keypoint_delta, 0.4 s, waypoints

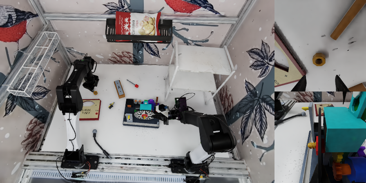R 97 847 366, -94 34 8, 9 0 100, 3. L -304 866 584, 1 100 1, 33 -1 94, 45. Camera 932, 0 84 54, 100 0 0

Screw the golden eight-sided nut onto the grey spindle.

R500500500501500504500500495 L502510498495500497499501506
